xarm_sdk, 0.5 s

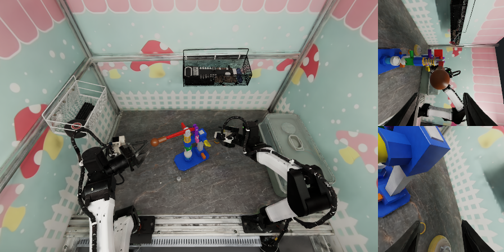R 400 -122 180, 62 68 -40, 69 -22 69, 56. L 229 221 314, 67 -73 -12, 5 -12 99, 59. Camera -115 47 883, 63 -1 -78, -1 -100 0
right.set_servo_cartesian([400.4, -122.5, 180.1, 119.8, -36.9, 118.9])
right.set_gripper_position(511)
left.set_servo_cartesian([229.0, 220.9, 314.1, 97.2, -2.7, 42.2])
left.set_gripper_position(542)

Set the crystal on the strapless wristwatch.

right.set_servo_cartesian([421.4, -151.5, 105.1, 151.8, -48.7, 85.7])
right.set_gripper_position(524)
left.set_servo_cartesian([228.7, 220.5, 314.3, 97.1, -2.8, 42.1])
left.set_gripper_position(546)
